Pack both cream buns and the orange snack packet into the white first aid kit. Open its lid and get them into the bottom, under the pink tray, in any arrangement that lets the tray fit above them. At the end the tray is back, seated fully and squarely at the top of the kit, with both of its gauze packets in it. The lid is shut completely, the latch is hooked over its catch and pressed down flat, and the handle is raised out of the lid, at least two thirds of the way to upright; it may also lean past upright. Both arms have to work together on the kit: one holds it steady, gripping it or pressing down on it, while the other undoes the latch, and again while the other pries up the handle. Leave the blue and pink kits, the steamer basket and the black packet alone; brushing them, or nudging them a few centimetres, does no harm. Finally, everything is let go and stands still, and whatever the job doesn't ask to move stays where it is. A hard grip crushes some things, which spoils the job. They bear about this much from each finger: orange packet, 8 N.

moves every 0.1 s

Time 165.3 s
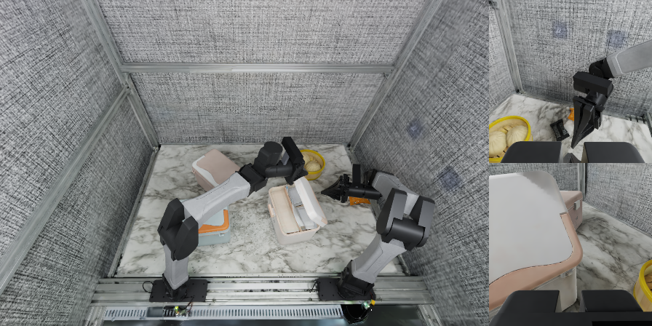C550 R584690370409527532535506593000 L558650364594521527528497404000

R504462515497505491500 L455487493
R500466508497504494500 L467490496
R495463506496505495500 L473498494503502498500
R493463506495505496500 L474507492503502498500
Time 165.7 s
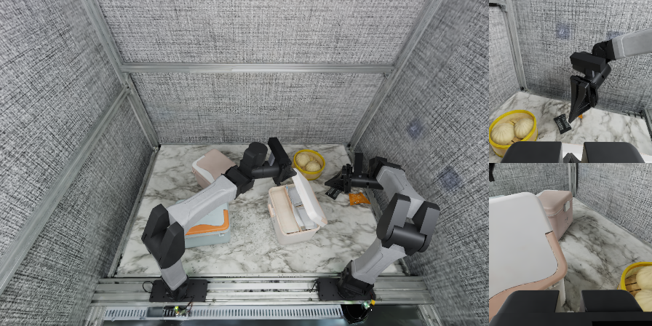C550 R586680374413534536540505592000 L548650363594520527528497404000

R492456509495506495500 L468515491
R493461506497505496500 L474509494
R492461506497506496500 L479512495
R491461507497507496500 L483516494503502499500
